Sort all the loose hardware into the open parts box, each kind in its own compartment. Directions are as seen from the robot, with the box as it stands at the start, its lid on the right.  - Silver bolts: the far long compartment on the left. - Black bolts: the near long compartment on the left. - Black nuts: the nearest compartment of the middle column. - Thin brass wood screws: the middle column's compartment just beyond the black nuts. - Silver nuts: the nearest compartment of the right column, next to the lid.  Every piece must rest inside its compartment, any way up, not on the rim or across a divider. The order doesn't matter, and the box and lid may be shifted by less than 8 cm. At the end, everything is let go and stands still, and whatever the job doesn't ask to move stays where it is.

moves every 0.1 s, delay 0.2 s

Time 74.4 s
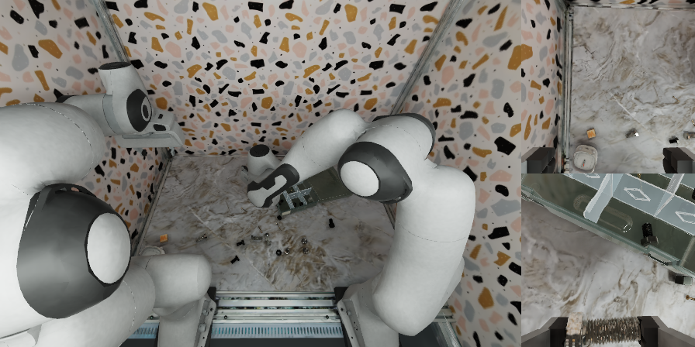C550 R504702396501600504567502426047e561574329 L416632384500600500600500503078e439556268

R519509585496518501490
R517509582496518502490
R511509569496516502490
R506510557496513502490
R499510538496509502490
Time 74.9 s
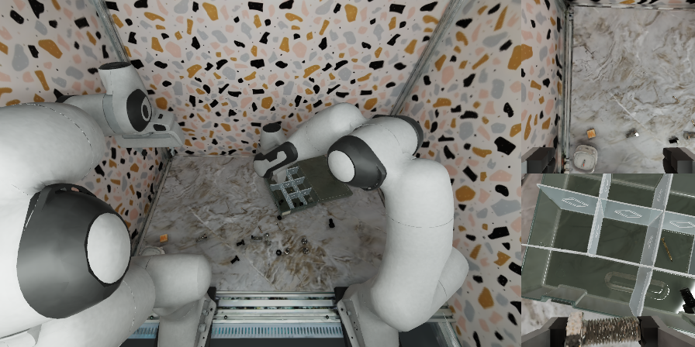C550 R516702426502600504548502412047e562582340 L416632384500600500600500503078e439556268

R494510523496506502490
R492516512496503502490
R492522507496502502490
R493530505496501502490
R493536504497501503490
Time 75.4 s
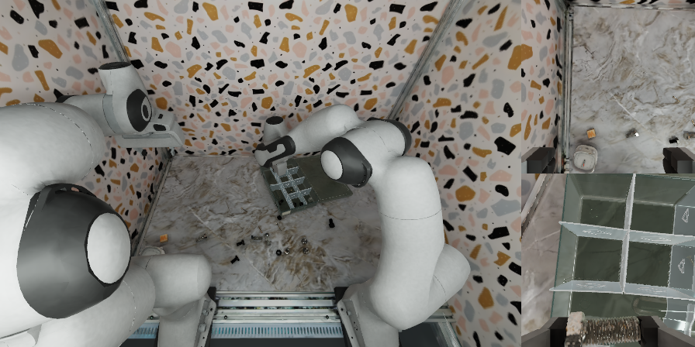C550 R518706434503600503542501409047e561589346 L416632384500600500600500503078e439556268

R492538505497501503490
R492538506498501504490
R491530507499501504490
R491523508499501504490
R492514508499501504490
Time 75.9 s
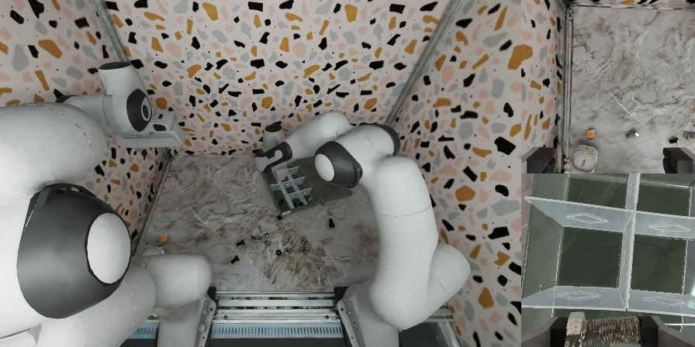C550 R518717434503600501542499409047e560595349 L416632384500600500600500503078e439556268

R492508507499501504490
R492505507499501504490
R492504506499501504490
R494504503499501504490
R495505501499501503490
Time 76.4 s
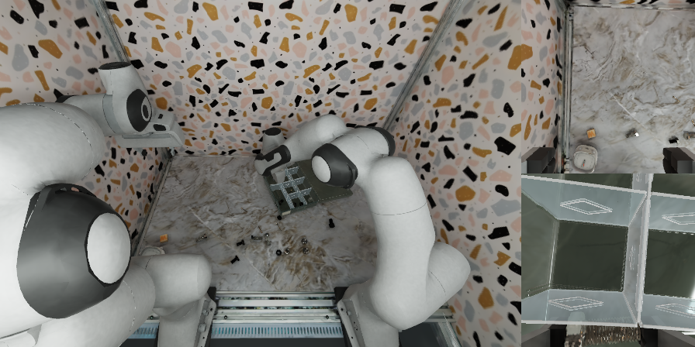C550 R517719434503600501542500409047e559597350 L416632384500600500600500503078e439556268

R496505500499501503490
R496505500499500503490
R496504500
R497504501
R497503501
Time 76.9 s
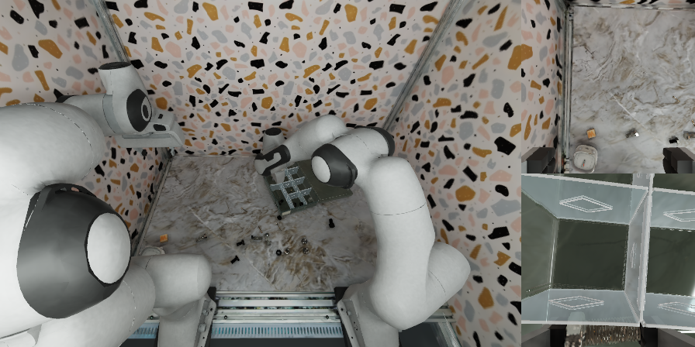C550 R517719434502600501541500409047e559597350 L416632384500600500600500503078e439556268

R497503501
R497503501
R498502501
R499501502
R500500502
hold
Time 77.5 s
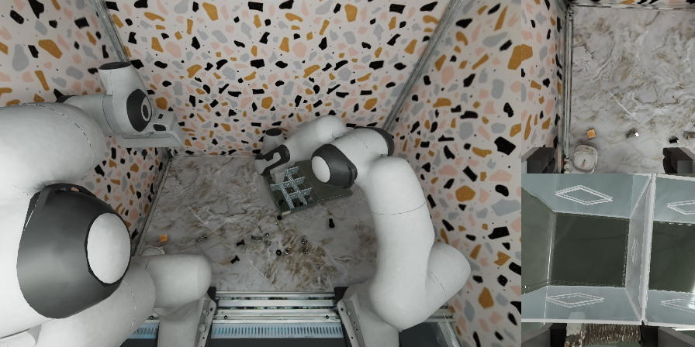C550 R516720434500600500541500409047e559598351 L416632384500600500600500503078e439556268

hold
hold
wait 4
R500500500500500499514
R500499500500500499505
hold
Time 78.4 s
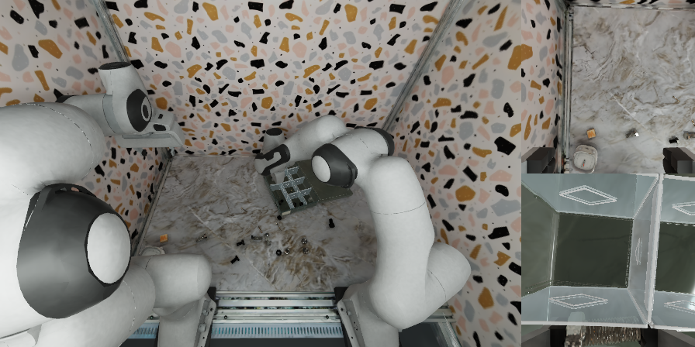C550 R516720435500600500541501409052e560598351 L416632384500600500600500503078e439556268

R500500499499501499495
R501493498499501499506
R501486498
R501470497
R501455496499500499500
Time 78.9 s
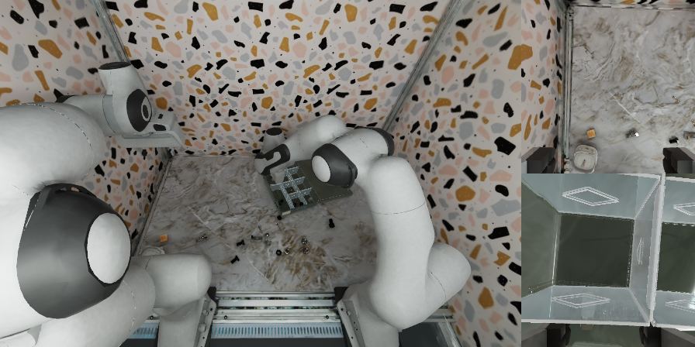C550 R516719435499600501541501409051e560597350 L416632384500600500600500503078e439556268

R500452483499493499500
R499456470499486499500
R497471444499471499486
R496483422499460498486
R495491405500450498484
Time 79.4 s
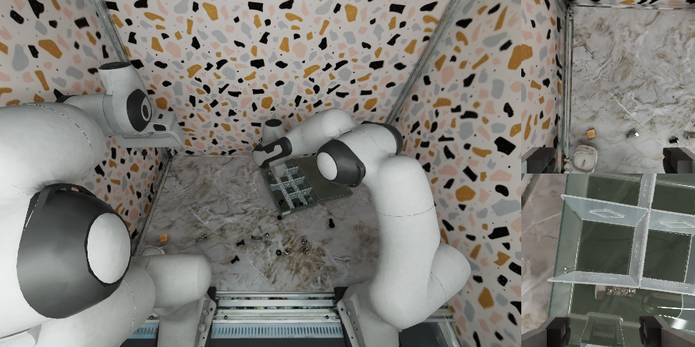C550 R512707430498600500556501417035e561589345 L416632384500600500600500503078e439556268

R496493397501445498488
R497492394502442499493
R500491394502441499506
R501490395503441500500
R502490396503441500500
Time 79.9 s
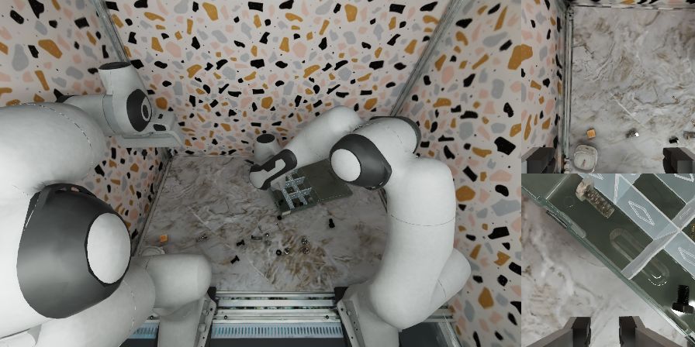C550 R504707396500600498596500473020e563577335 L416632384500600500600500503078e439556268

R504490405503445500500
R505491415503450500500
R509494437503462500500
R511498455503472500500
R512499474503483500500
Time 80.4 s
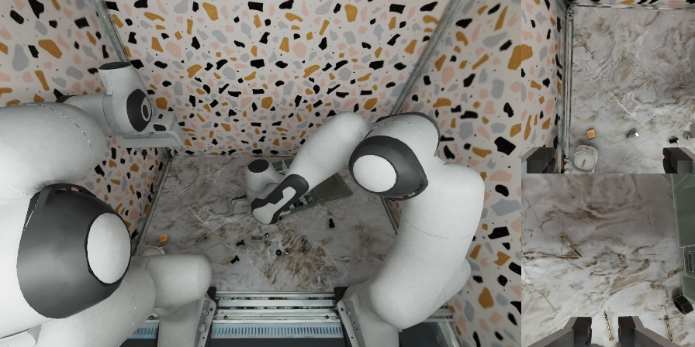C550 R499706367500600497595501531019e565570327 L416632384500600500600500503078e439556268

R512499485502490500500
R511498491502495500500
R510497493502496500500
R510496493502497500500
R510496493502498500500
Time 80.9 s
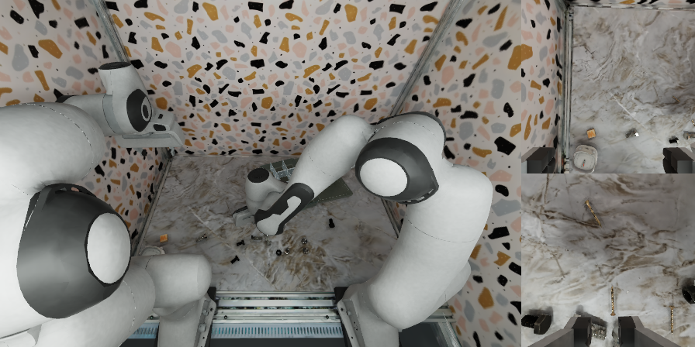C550 R500707362500600498590501543019e565569324 L416632384500600500600500503078e439556268

R509496494
R507497496
R504498498
R502499500
hold
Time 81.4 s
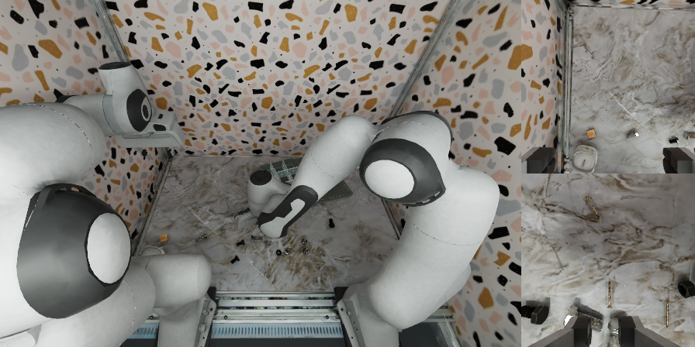C550 R502705360500600499589500545019e566567323 L416632384500600500600500503078e439556268

R499501502
R499502502
R498502501
R498502501
R498502500
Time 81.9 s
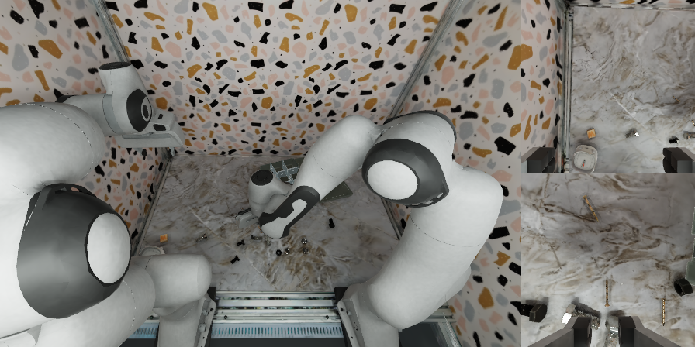C550 R503705360500600500589500545019e566567322 L416632384500600500600500503078e439556268

R498502500
R498502500
R498502500
R498502500
R498502500
R498502500
R498501501
R498501501
R498500501
hold
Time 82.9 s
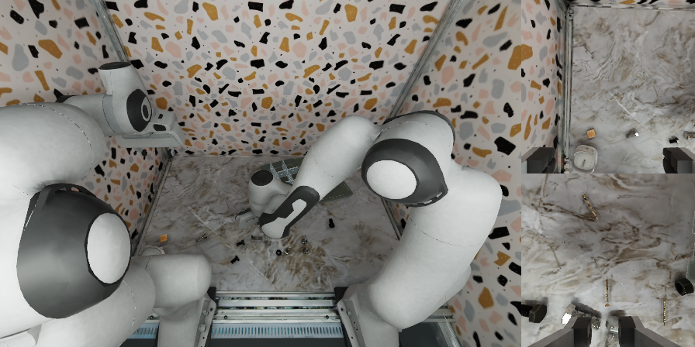C550 R503706360500600500590500544019e566567322 L416632384500600500600500503078e439556268

hold
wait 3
R498506501
R496512503
R496526504500499499500
R497538505
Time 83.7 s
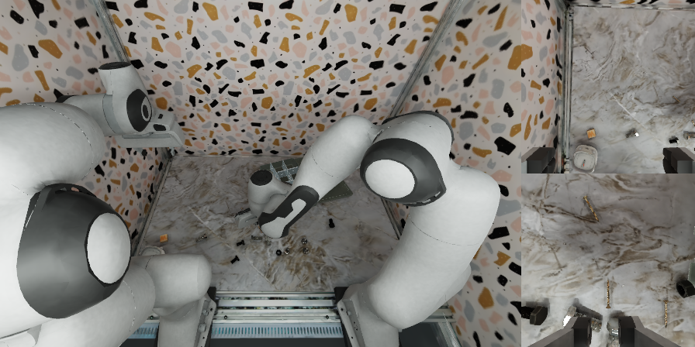C550 R502706360500600500589500545019e565569324 L416632384500600500600500503078e439556268

R498543504
R498544502
R498535502
R499526502
R499515502
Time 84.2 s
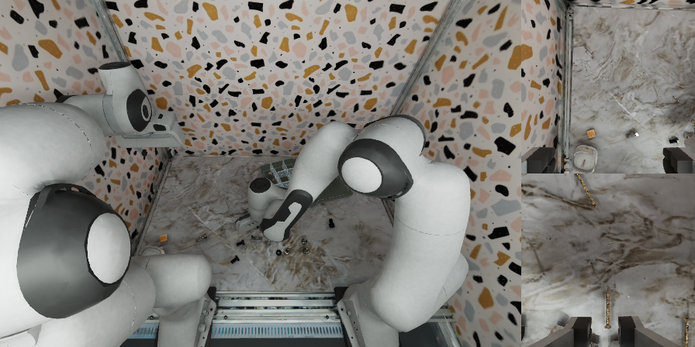C550 R502721360501600498589500546019e560575331 L416632384500600500600500503078e439556268

R500508502
R500504502
R501503502
R501503501
R502503500
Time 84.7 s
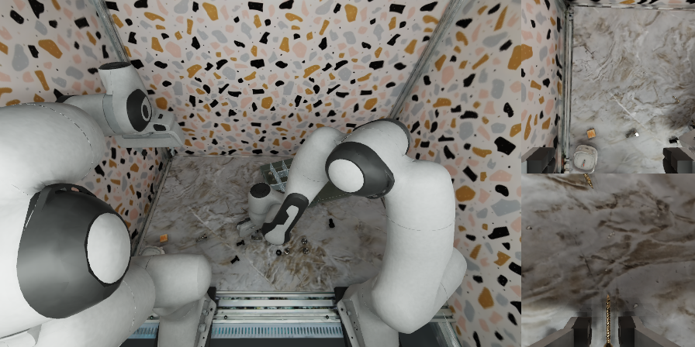C550 R502724360501600498589500545019e557579333 L416632384500600500600500503078e439556268

R502502500
R502501501
R502500501
R501499502
hold
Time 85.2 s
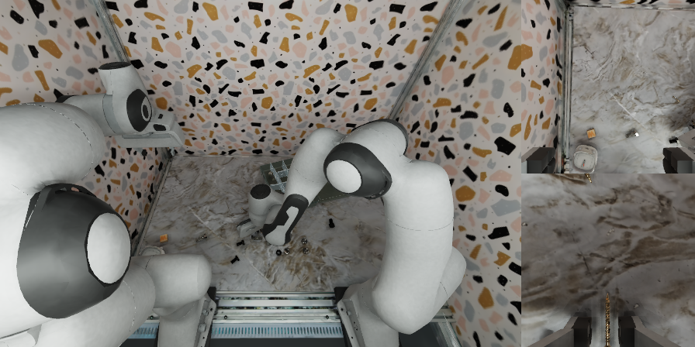C550 R503725360501600498589500545019e556579333 L416632384500600500600500503078e439556268

hold
hold
hold
hold
hold
hold
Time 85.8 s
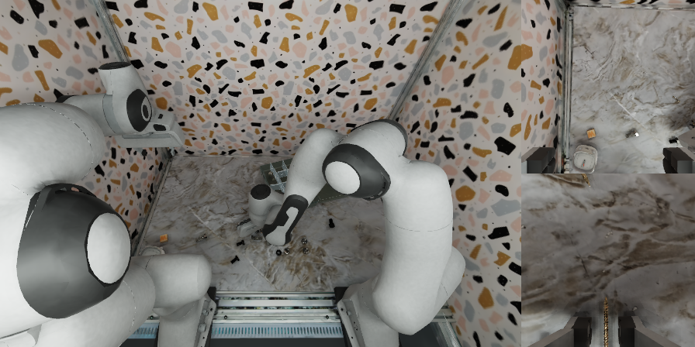C550 R503725360500600499589500545019e556579333 L416632384500600500600500503078e439556268

hold
R501499499500500500481
R501499499500500500481
hold
R501499499
R501499499
R501499499
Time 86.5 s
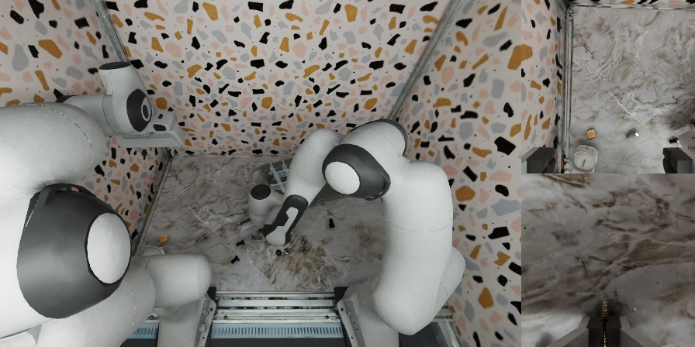C550 R503725360500600500589500545002e557578332 L416632384500600500600500503078e439556268

R501492499
R501486499
R505468505500497500498
R509453510500495500498
R523445527499487499498
R536443541499481499498
R549456557499474499498
R557471565498469499498
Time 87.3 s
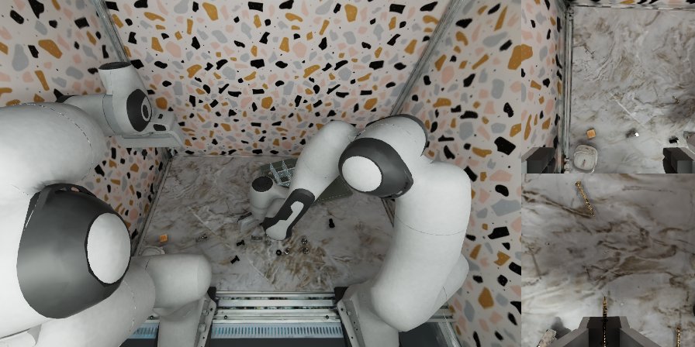C550 R505712367499600502584500554002e565573330 L416632384500600500600500503078e439556268

R559486567497466498498
R555496568496465499498
R548500568496465499498
R542502568496465500498
R532505559496470500498
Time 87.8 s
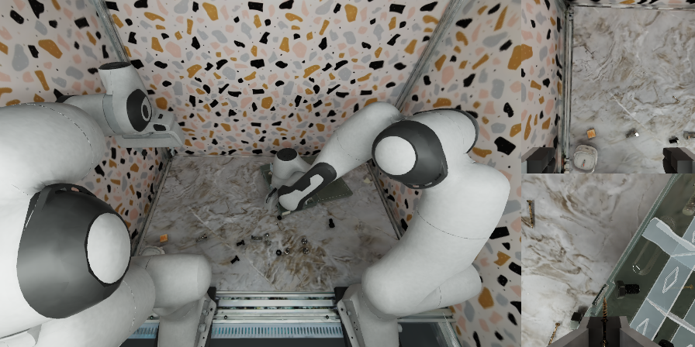C550 R531703394501600503552497585002e581569332 L416632384500600500600500503078e439556268

R524507551496475500498
R512508535496482500498
R503507522496488501498
R497513512496492501498
R496519507496495501498
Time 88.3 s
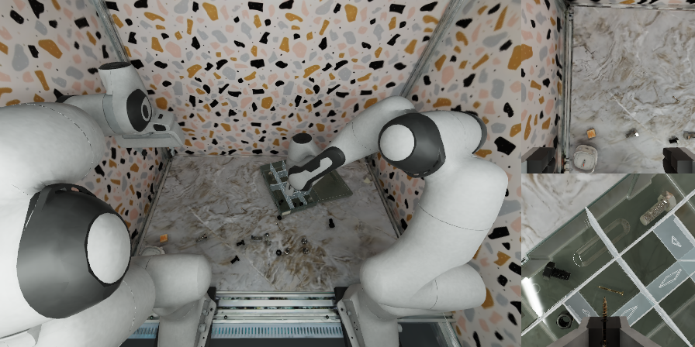C550 R541704408501600503531497595002e587572338 L416632384500600500600500503078e439556268

R496528506497497500498
R497534507497498501498
R497538508
R496539509
R495533509
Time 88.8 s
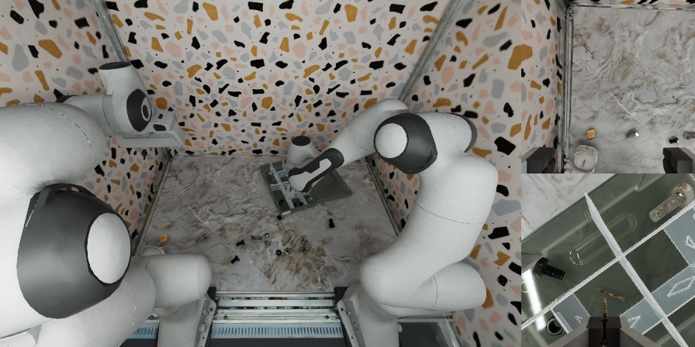C550 R541711408501600501527499596002e587576342 L416632384500600500600500503078e439556268

R494526510
R494517510
R495510510
R495506510
R496505509
